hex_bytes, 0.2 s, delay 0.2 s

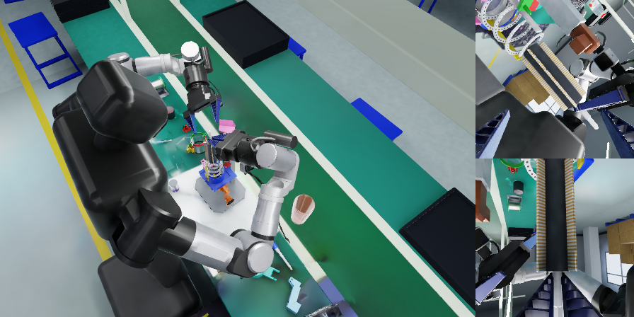R -89 838 604, -68 50 53, -62 0 -79, 10. L -114 873 689, 25 32 -91, 77 -63 -2, 102. Camera 1228, 0 84 53, 100 0 0

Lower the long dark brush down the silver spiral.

8457FD82C8077FD7E0FFF80080080080080080000D
